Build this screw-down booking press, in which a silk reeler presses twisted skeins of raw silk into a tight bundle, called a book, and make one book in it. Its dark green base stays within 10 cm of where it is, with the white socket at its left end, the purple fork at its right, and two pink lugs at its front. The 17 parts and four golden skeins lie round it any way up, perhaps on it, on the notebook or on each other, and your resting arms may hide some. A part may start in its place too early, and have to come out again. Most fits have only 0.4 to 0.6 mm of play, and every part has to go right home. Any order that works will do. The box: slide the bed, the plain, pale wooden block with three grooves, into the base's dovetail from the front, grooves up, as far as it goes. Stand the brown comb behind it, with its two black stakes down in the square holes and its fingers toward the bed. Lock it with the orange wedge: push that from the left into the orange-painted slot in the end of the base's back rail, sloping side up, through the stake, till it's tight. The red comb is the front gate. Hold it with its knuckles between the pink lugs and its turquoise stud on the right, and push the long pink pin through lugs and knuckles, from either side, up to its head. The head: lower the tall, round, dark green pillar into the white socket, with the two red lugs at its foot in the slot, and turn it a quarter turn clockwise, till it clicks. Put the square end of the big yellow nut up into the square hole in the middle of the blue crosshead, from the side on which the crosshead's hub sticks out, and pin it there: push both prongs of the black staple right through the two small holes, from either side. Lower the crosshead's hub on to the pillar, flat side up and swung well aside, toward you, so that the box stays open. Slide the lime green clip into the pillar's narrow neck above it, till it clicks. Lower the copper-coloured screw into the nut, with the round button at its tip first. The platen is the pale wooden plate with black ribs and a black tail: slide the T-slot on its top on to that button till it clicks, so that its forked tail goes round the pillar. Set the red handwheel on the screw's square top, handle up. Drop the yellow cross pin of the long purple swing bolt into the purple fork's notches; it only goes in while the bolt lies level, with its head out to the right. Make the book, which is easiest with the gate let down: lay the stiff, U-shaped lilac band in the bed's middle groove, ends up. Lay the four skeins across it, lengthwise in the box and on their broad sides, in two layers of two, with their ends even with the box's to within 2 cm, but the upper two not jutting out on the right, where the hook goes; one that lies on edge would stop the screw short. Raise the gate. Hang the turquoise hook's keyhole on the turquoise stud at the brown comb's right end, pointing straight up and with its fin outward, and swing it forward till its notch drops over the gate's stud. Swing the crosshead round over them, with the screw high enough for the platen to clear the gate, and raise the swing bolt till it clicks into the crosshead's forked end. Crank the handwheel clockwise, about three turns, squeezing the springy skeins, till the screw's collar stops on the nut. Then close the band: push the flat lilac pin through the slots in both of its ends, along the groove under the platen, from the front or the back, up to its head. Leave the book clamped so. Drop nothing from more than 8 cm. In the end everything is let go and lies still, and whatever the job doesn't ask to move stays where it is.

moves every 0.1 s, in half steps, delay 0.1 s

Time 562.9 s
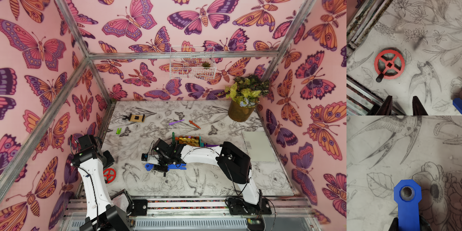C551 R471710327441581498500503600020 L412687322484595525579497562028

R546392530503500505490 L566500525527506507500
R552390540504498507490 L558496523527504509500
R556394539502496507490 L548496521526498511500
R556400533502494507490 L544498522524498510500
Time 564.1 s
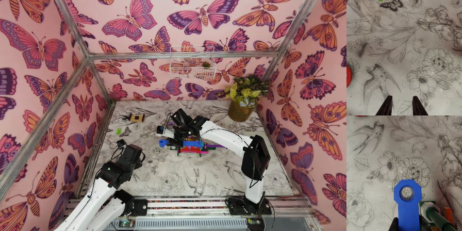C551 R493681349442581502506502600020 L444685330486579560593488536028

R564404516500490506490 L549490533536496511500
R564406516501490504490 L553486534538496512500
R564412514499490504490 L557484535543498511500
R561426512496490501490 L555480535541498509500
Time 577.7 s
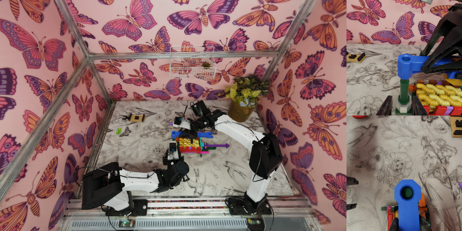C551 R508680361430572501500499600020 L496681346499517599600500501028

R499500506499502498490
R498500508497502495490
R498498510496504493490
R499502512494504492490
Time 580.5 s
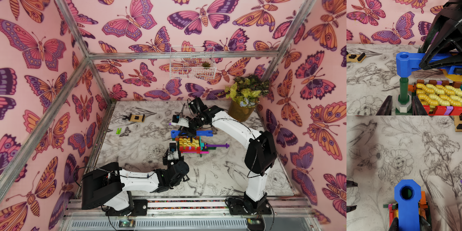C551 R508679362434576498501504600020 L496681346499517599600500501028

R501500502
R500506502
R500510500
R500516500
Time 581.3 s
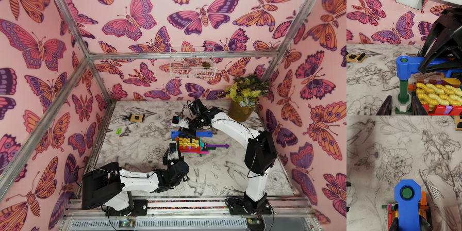C551 R508682362434575499501503600020 L496681346499517599600500501028

R500520498
R500522498
R500522498
R500516498
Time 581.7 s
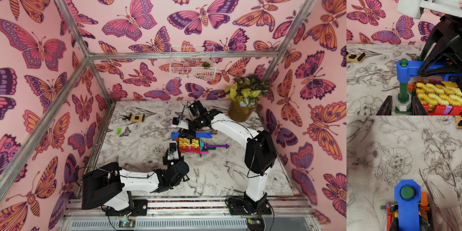C551 R508685362434575499501503600020 L496681346499517599600500501028

R500512498
R500512498
R500510498
R500510498
R500512498
R500510498
R500510498
R500510498499500496514
R500510498499500496513
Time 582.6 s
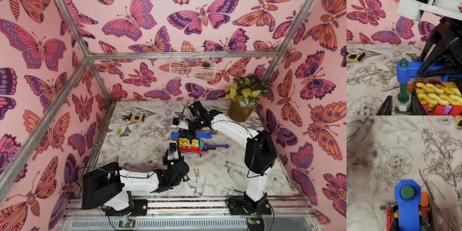C551 R508685362433575499501503600020 L496681346499517599600500501028

R502510499499500498511
R502506486494498499500
R500506484492498498500
R502506484492498498500
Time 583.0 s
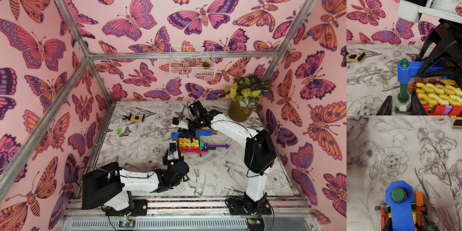C551 R508686364434575502503500600032 L496681346499517599600500501028

R512492485494498499500
R525480484494498499500
R539460485
R553442485
R566424484
R573410482498500500500
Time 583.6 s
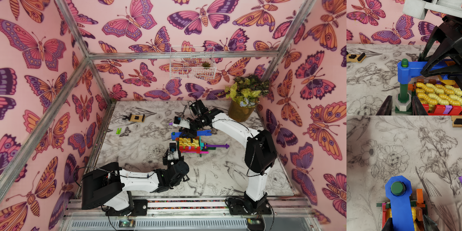C551 R511684365434575500503502600032 L496681346499517599600500501028

R565408480
R550410474503496505500
R525426467502492507500
R509440465500490506500
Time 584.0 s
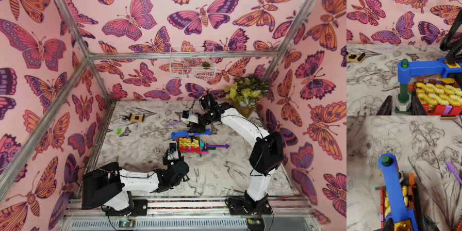C551 R521677367436577503508502600032 L496681346499517599600500501028

R499448465500490506500
R495450470502490509500
R495452472502490509500
R495452472502490509500
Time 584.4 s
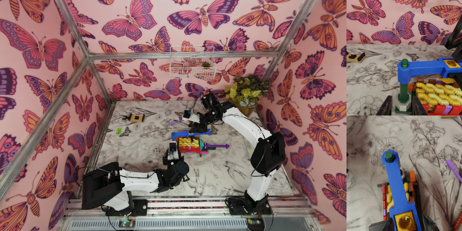C551 R523676366437577502507503600032 L496681346499517599600500501028

R494454476502492509500
R493464480502494509500
R493482486500496506500
R494498492
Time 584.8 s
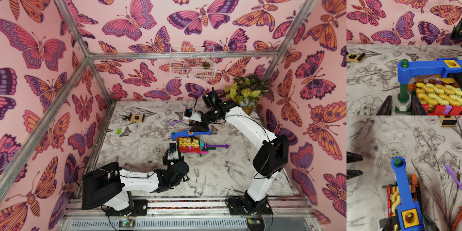C551 R523670364434575502504501600032 L496681346499517599600500501028

R495508497
R498510500
R500510502
R501510502
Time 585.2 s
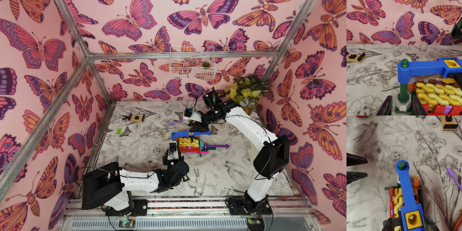C551 R522669363433574501503501600032 L496681346499517599600500501028

R500510502
R501510502
R500510502
R500510502
R500510502
R500508502
R499506504
R499506504
R500506502
R500504502
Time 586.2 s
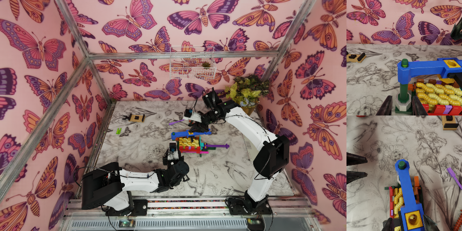C551 R522669363433574501503502600032 L496681346499517599600500501028

hold
hold
hold
hold
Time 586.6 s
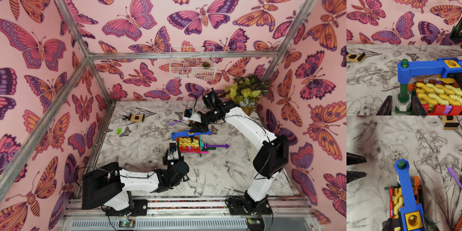C551 R522670363433574501503502600032 L496681346499517599600500501028

hold
R521502505498506501468 L519492499494504500500
R541504509495512505468 L537482499489508501500
R567506511491520510487 L564468500481514501500
R585496514490526516500 L577464499476518504500
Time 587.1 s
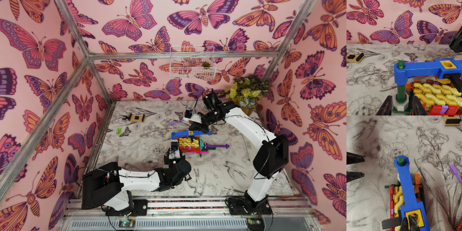C551 R524673363434575500505505600000 L499678347500519598600500500028

R574476511495524519500 L565478496476516506500
R568464509496522522500 L566496492472518513500
R566468507496522524500 L570508491467518516500
R575476505492522525500 L581504492465520514500
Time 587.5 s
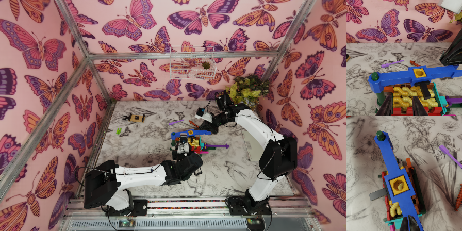C551 R537676366431572505520512597000 L512671347508528596600499492028

R555476502495516519500 L556504492473516510500
R555474502497516520500 L554516489473516510500
R560474501495518519500 L563526489470518513500
R573478498492522523500 L585524491468520510500
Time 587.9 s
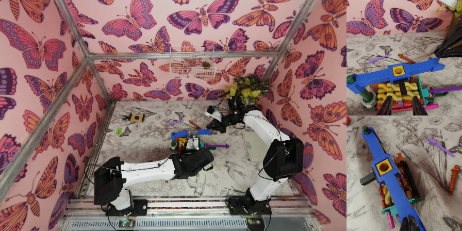C551 R548677368427567510530519594000 L523670348514541590599501484028

R585480505492526523500 L585526491469522509500
R584482501490526522500 L577532489469520509500
R577480497490522522500 L573538488469520509500
R576484495488524524500 L565536490471516507500
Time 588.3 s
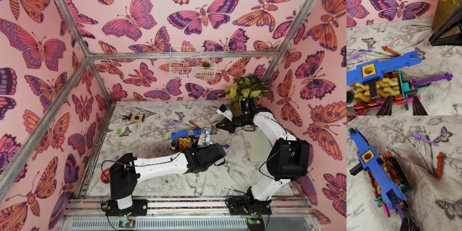C551 R562677370424562518542526587000 L537672348521553582597501474028

R579492491483524525500 L554532489476514506500
R567498490482520522500 L539524492480512505500
R555508479474520520500 L522518493486508505500
R545518468466520518500 L509512496491504504500
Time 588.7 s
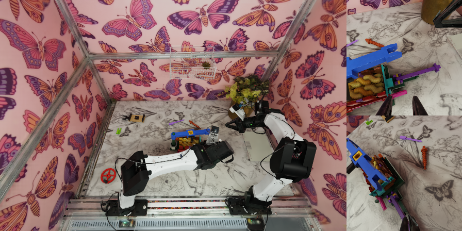C551 R576678371422557526552536577000 L546676346525562574595501467028

R532522455459518516500 L503508497493502502500
R520530445450518516500 L502504499
R506536436443516512500 L502504500
R498540427440516509500 L504502501
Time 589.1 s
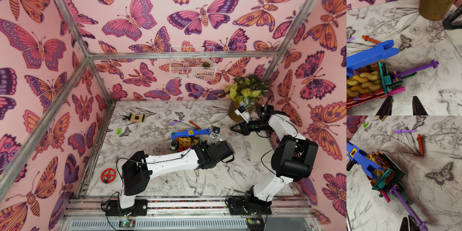C551 R581681367422558524557550566000 L546677346526564572594501466028

R493542424439514505500
R491542421437514503500
R493542422437514503500
R493540422439514503500
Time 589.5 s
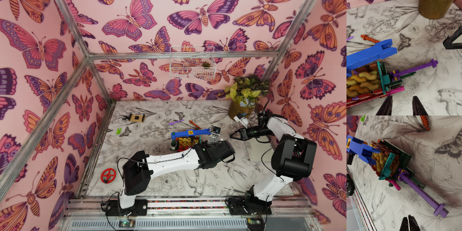C551 R579688358421560513559567546000 L547677345526565572594501466028

R499544430439516505500
R502548435440520507500
R516552455445526513500
R529552468452532517500
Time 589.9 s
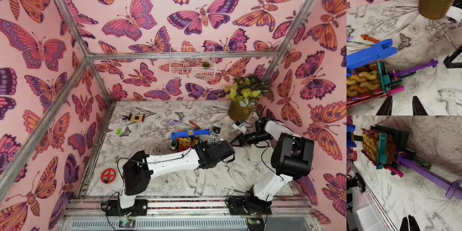C551 R579695349420560502559577523000 L547677345526565572594500466028

R543548501466538520500
R550544523479544524500
R551538542491546527500
R553534553499548529500
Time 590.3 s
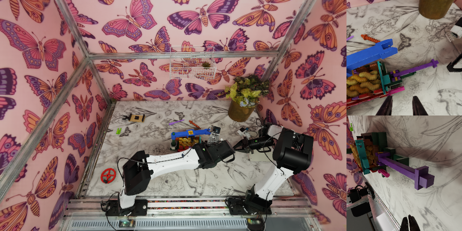C551 R586704349417555508555583498000 L546677346526565572594500466028

R535518542502534523500
R512524534503528519500
R494532530504522517500
R474534520502516515500
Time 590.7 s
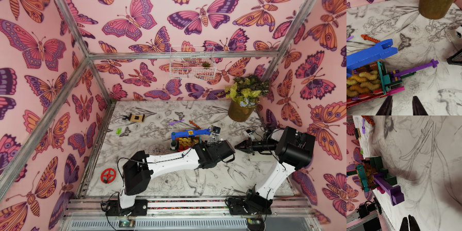C551 R591711355416548523547588489000 L546677346526565572594500466028

R461532515501510513500
R456510511502506509500
R458492512502506509500
R474466512504506509500
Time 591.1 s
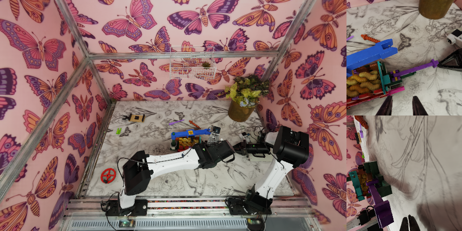C551 R586717356415546525544589487000 L546677346526565572594500466028

R484442513506506510500
R491422512508506510500
R490416508507504512500
R483412502504502516500
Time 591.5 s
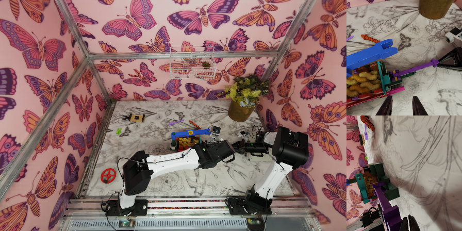C551 R583714357415544528542590487000 L546677346526565572594500466028

R477410500504502517500
R468404502504502517500
R464400503504502517500
R458402502503502519500
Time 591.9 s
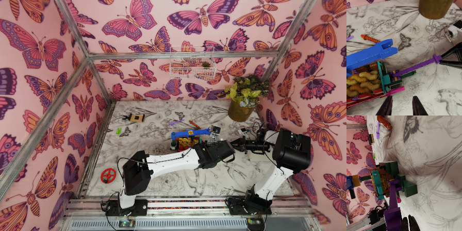C551 R580705358413540528538592489000 L546677346526565572594500466028

R456406501503502519500
R452412502503502521500
R450418502503504519500
R465438499502504517500
